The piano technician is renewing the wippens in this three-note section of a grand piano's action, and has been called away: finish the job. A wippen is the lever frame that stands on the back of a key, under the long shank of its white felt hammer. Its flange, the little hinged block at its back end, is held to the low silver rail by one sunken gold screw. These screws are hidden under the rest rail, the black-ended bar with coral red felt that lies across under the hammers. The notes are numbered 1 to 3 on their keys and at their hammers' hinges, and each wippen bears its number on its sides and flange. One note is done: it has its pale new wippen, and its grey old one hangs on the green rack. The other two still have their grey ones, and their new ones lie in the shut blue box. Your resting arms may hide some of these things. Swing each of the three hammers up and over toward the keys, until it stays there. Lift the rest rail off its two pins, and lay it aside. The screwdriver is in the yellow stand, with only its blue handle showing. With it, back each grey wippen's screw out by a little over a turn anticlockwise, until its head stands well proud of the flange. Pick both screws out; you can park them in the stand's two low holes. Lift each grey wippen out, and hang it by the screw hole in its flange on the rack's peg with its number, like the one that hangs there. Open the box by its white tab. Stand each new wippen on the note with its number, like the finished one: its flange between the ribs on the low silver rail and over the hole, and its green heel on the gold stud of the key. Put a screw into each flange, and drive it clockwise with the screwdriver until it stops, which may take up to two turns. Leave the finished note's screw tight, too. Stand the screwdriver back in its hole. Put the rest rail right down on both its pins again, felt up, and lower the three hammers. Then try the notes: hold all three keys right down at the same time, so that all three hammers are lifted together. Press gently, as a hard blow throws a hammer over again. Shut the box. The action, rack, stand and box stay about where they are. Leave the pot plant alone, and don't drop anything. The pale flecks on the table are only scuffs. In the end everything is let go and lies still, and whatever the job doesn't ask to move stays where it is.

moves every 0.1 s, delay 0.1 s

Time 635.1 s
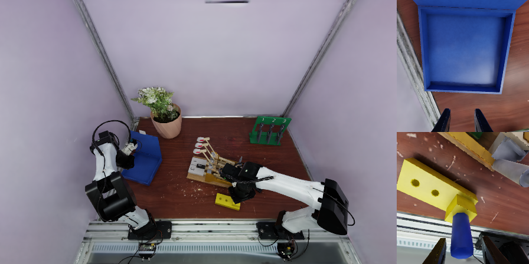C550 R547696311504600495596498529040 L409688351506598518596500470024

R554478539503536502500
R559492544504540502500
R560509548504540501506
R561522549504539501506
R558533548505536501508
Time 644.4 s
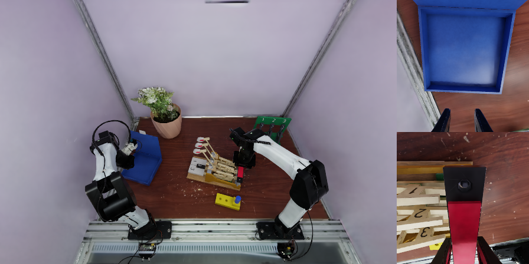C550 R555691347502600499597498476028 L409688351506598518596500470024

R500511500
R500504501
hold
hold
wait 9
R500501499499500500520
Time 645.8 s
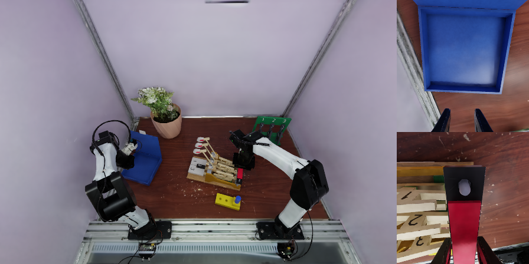C550 R555695347501600499597498475028 L409688351506598518596500470024

R500501499499500500520
R500501500500500500514
R499498501
R499498501
R499498501
R500481496498499500500
R501464490496499500500
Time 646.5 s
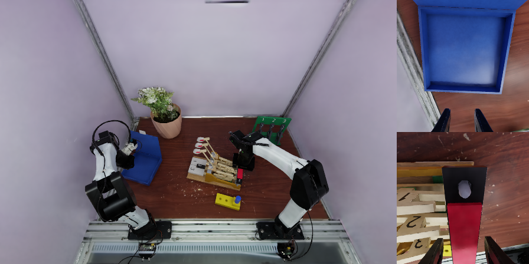C550 R555695347502600499597498475046 L409688351506598518596500470024

R489450493500488507500
R479447495503477513500
R470449493507465517500
R465446492512456520500
R462444491516451522500
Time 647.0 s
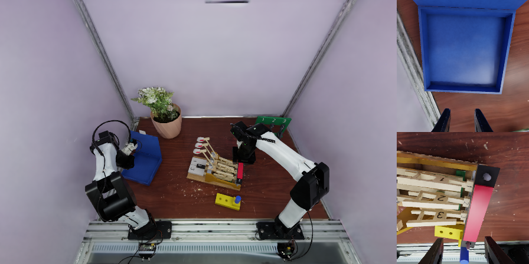C550 R549680349491600503599509495046 L409688351506598518596500470024

R462442492519449522500
R462443493522448521492
R462444493524448520492
R462445493526449519486
R461443494528451520490
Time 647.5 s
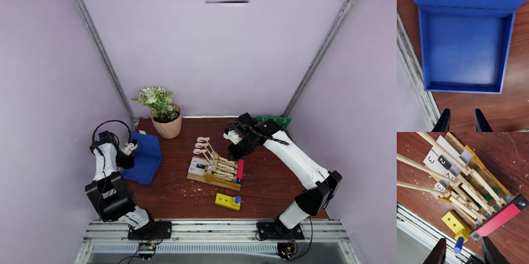C550 R537663348466593510581524554037 L409688351506598518596500470024

R460440497533451520494
R459438498537450520500
R455450503534460517500
R451464508530469515500
R447485511521481513500
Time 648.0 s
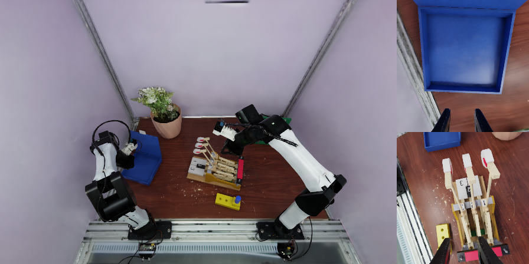C550 R525647348443581516538509592029 L409688351506598518596500470024

R444499515514489511500
R445515512505494508500
R447523508500497506500
R464515506499499505500
R478504505500501505500
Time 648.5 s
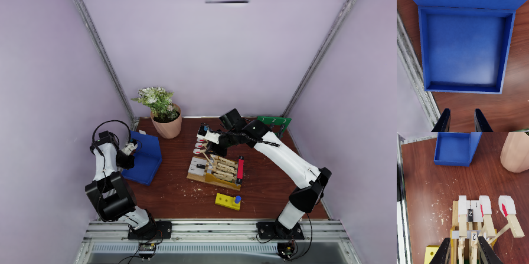C550 R507652350437576514523501597029 L409688351506598518596500470024

R488493505502502506500
R491491504502501505500
R493492502501501505500
R493492501501500504500
R494493500501500504500
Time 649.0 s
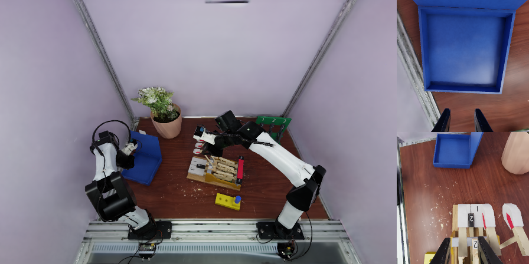C550 R504653352435575515524501597029 L409688351506598518596500470024

R495494499
R497496498
R498497498
R500498498
R500499497
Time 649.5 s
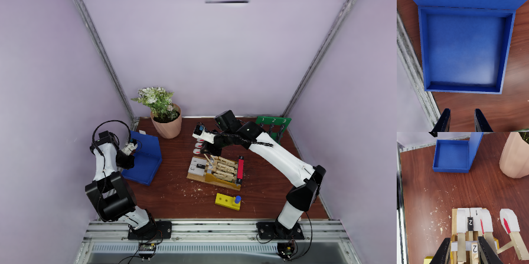C550 R503652352434573517525501597029 L409688351506598518596500470024

R501499498
R501499498
hold
hold
hold
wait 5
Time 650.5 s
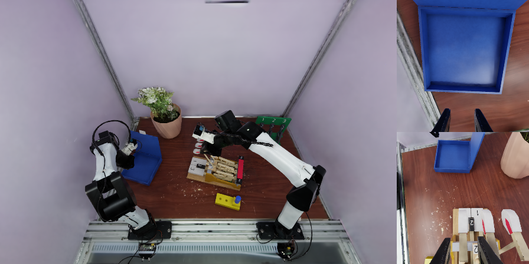C550 R503652352433573516524501597029 L409688351506598518596500470024

hold
R497502501
R493504502
R489505504501500500500
R486505506
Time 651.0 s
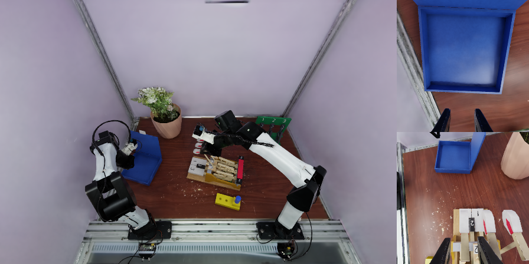C550 R502651351433572516524501597029 L409688351506598518596500470024

R481515509
R477525511499501499500
R481524512
R487522512499502498500
R493516511500502498500
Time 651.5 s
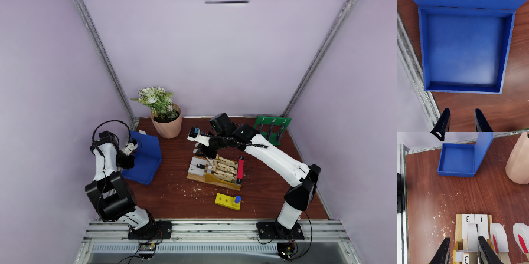C550 R497654350431571514521501598029 L409688351506598518596500470024

R496515509499503497500
R496515509499502497500
R497515509499502497500
R497514508499502497495
R498509505500502498495
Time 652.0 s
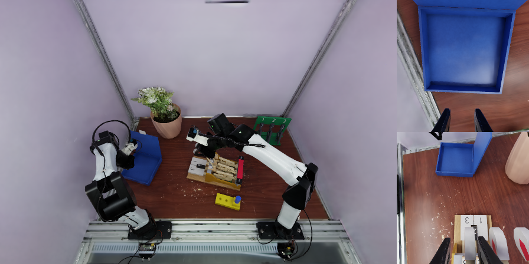C550 R496656352432572514522501597028 L409688351506598518596500470024

R499501503500501500494
R500497501501500501494
R499497500501500501494
R500497500500500501494
R500497499500500501494
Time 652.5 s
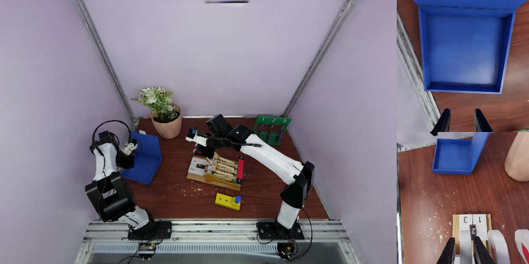C550 R496658353434573515524501597018 L409688351506598518596500470024

R500498499500500500494
R500498499500500500495
R500498498500499501495
R500498498500499501495
R500498498500499501495
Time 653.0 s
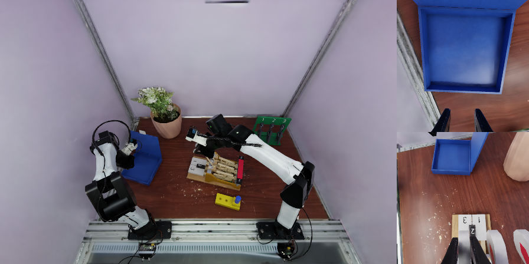C550 R496658353434573516524501597012 L409688351506598518596500470024

R528492488496499496507
R555487478492499492500
R576482472492498491500
R590481468494498490500
R591496469495499490500
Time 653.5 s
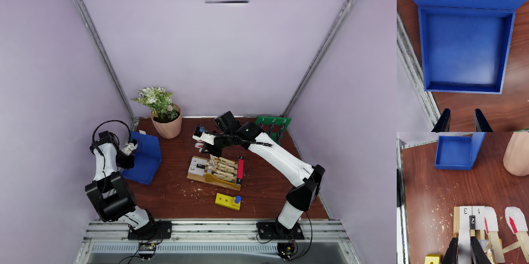C550 R507653350435575514523502597012 L409688351506598518596500470024

R586507472496499490500
R580521477498499491500
R577530480498499490500
R572543484500500489500
R566552488501500488500
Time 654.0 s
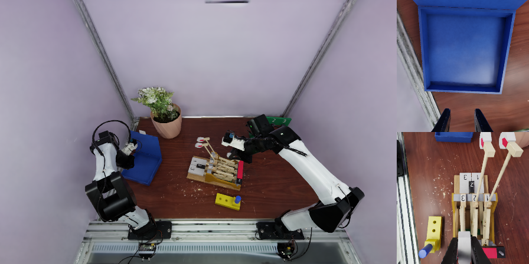C550 R537656343439578513523502597012 L409688351506598518596500470024

R556559492501500488500
R547563496501499487500
R536562495498499487500
R528561493496498488500
R519542496497499491500
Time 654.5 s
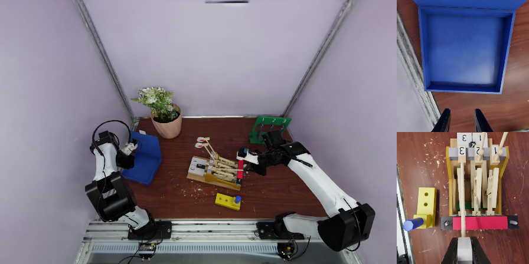C550 R555676338447584512524501597012 L409688351506598518596500470024

R512523499499500494500
R508510500500500495500
R507507499499500496500
R507507499499500496500
R507507500499500496500
R506507499499500496500
R505506499499499496500
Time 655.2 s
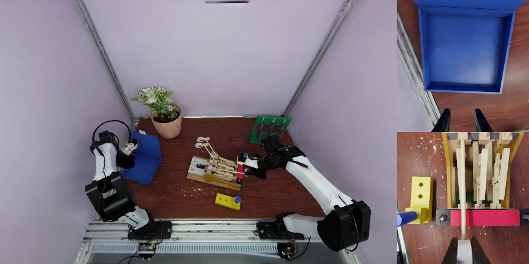C550 R557683338450586511524502597012 L409688351506598518596500470024

R504505499499499497500
R504504499
R504502499
R503502499
R503501499
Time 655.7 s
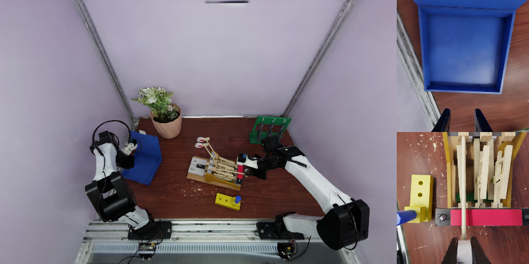C550 R557684338451586510523502597012 L409688351506598518596500470024

R503501499
R503501499
R503500500
R502500500
R502500500
R502500500
R502500500
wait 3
